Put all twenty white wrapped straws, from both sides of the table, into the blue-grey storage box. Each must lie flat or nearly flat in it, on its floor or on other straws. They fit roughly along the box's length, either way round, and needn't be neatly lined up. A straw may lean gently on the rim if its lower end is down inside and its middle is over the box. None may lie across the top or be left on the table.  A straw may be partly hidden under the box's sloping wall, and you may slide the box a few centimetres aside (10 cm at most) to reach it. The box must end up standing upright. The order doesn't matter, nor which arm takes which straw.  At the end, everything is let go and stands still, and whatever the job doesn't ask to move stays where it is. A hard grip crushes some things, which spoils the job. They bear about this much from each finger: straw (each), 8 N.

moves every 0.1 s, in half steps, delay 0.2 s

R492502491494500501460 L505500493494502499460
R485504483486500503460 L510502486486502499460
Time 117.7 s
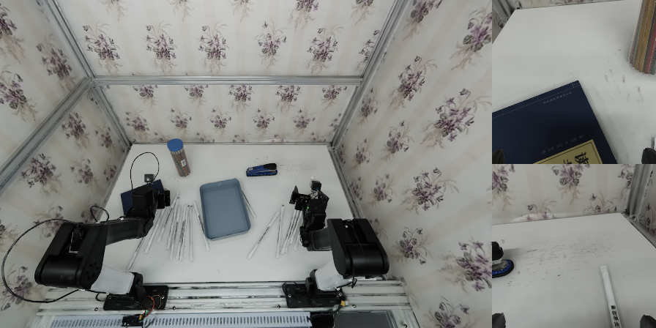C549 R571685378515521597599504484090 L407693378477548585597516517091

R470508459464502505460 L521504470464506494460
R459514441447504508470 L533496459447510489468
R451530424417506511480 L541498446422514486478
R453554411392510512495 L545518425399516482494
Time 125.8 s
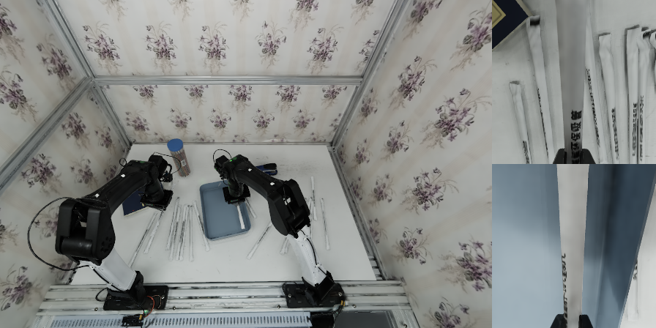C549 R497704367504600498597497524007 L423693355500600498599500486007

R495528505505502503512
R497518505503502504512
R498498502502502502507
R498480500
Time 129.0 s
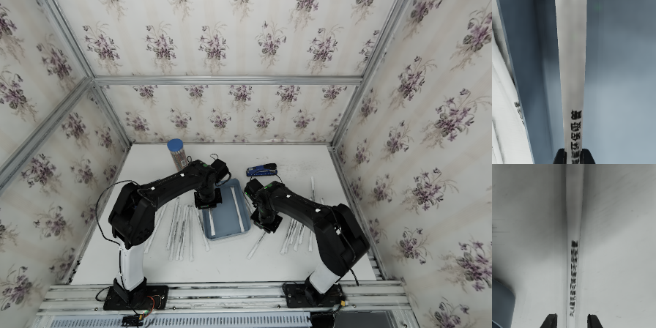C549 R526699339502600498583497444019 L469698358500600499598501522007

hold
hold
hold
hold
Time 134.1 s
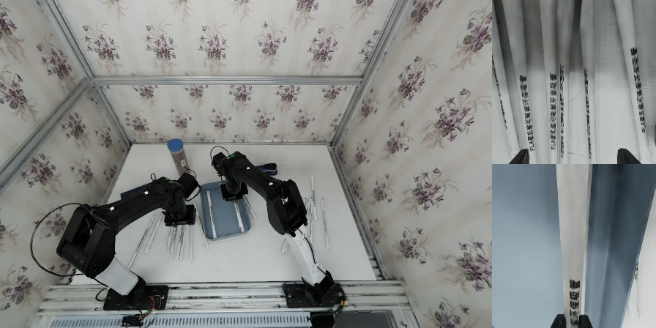C549 R494697369503600500597497523007 L446701341500600498600500509057

R500566500 L499568506
R502564498 L502562510
R498552500 L504552511
R497532505503502504513 L504536511
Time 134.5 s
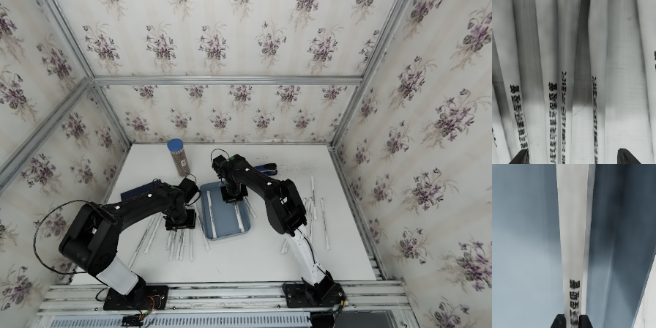C549 R495704368504600499597497523007 L445709340500600497600500509057

R497520505503502504513 L504526509
R498502502500502502507 L501520506
R500484500 L498516502
R500452500 L498514500
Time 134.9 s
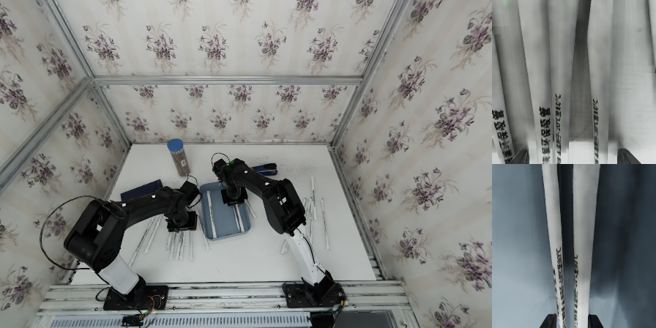C549 R494707369503600500597497523019 L446712341501600499600499509057

R500424500 L498514498
R502424498 L498514498
R508440490 L498512498
R513472483493502497500 L498510498496500503464
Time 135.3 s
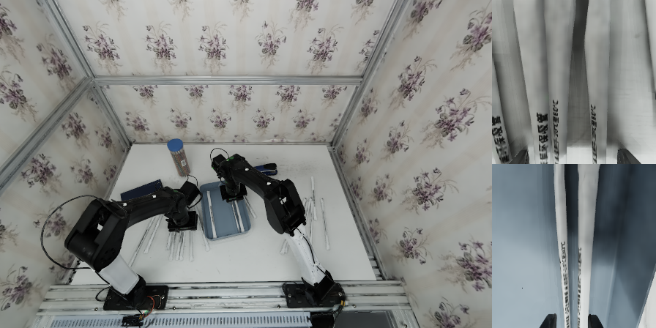C549 R493696371501600502597499523019 L446712342501600499600499509057

R514488485493502497500 L498510498496500503464
R524494487496504499500 L500504498496500501480
R535494490 L499498496
R576494482498508500500 L499478496
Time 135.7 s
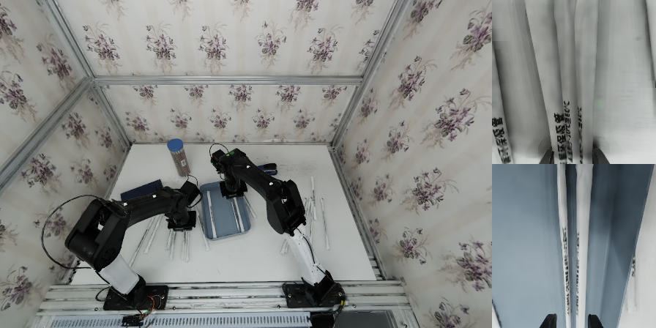C549 R494695369503600500597497523019 L445712342500600500600500509023

R611480484503512506500 L502456498
R646466487510516508500 L521416512498496500500
R658464495514518512500 L540384531
R659472493514518510500 L580394556500488498500
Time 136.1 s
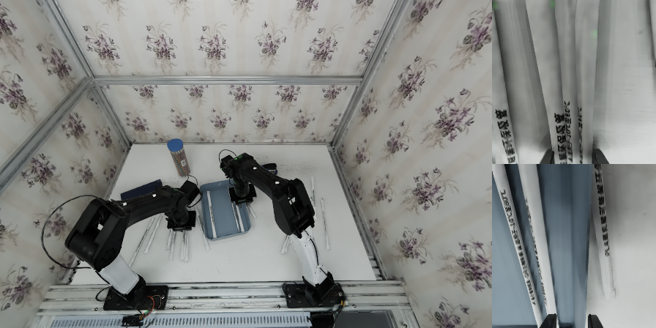C549 R511697363507600493598494518019 L446709342499600498600501509023

R661484491512518508500 L604426568496480501500
R662490486511518504500 L610478565489474504500
R665492482511516504500 L605506560487472505500
R665490482511514502500 L568514538491476504500
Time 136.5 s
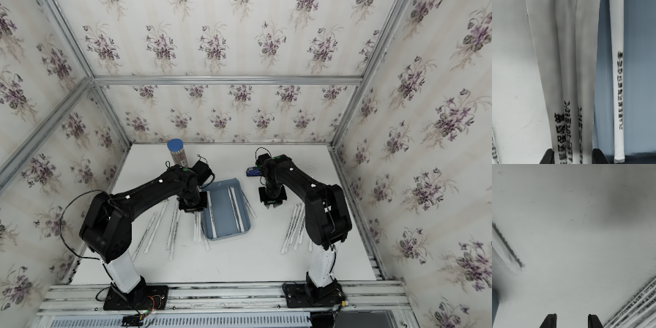C549 R542694360503600495600497503019 L465696358502600501599498513023

R667490479510512500500 L543512523494480503500
R669494479508510499500 L514502501494486503500
R670496473506508499500 L506494499496490501500
R644504475506502497500 L502490498498492500500
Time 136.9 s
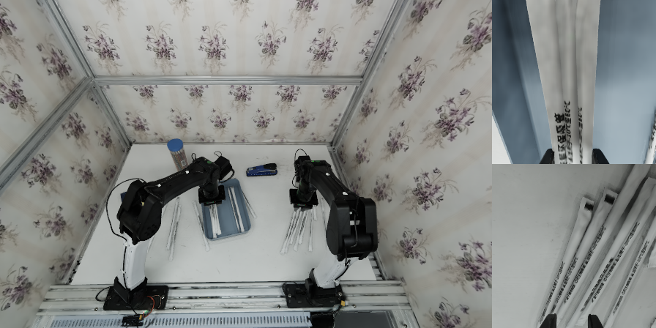C549 R567694357500600496600499490019 L473700363500600499598500519023

R620510476506498497500 L500488498
R570524485506494497500 L502488498
R537534491506492497500 L502488498
R513530495504492497500 L502492500
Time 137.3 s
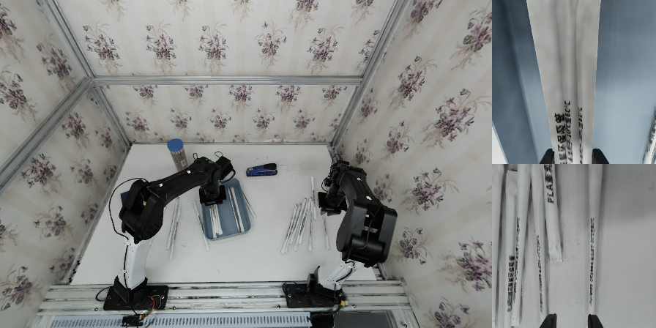C549 R589695353500600497599500484019 L473699362500600498598501521023

R506520499504496497500 L500496498
R504510501
R504508497
R505508493
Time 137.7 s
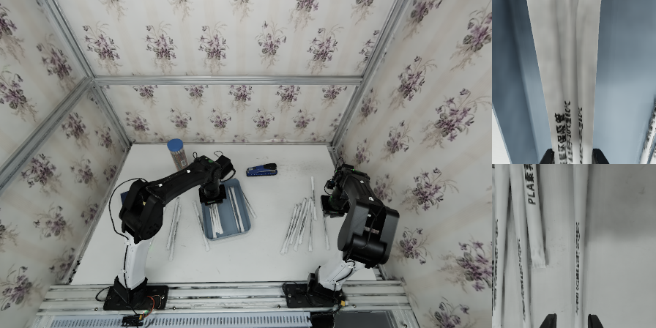C549 R590698354500600499599499487019 L473699362499600498597501523023

R505508493
R503506495
hold
hold
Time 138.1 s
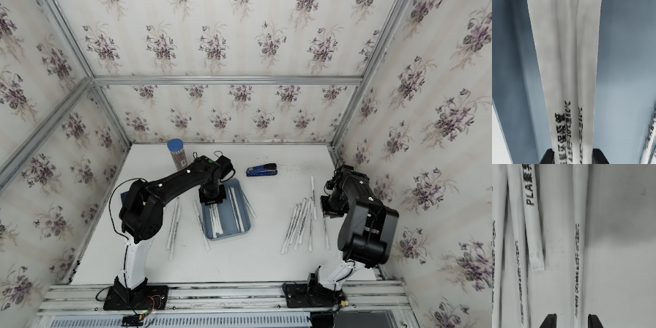C549 R590699353501600498599499488019 L473699362499600498597501523023

hold
hold
hold
R502518498 L502514502
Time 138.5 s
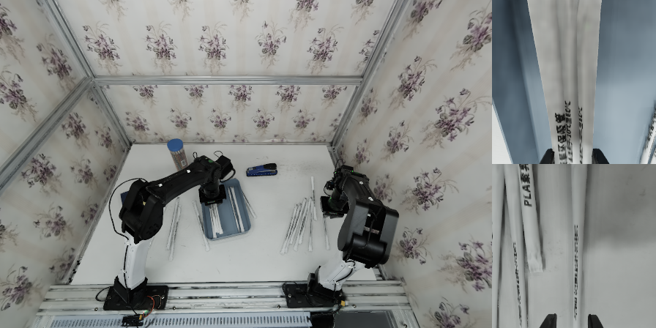C549 R590699353501600499599499488019 L473699362499600498597501523022

R504538499 L500528502
R506556499 L500548502
R507562507 L498564498
R506558509 L500560498
R504550511 L500552502
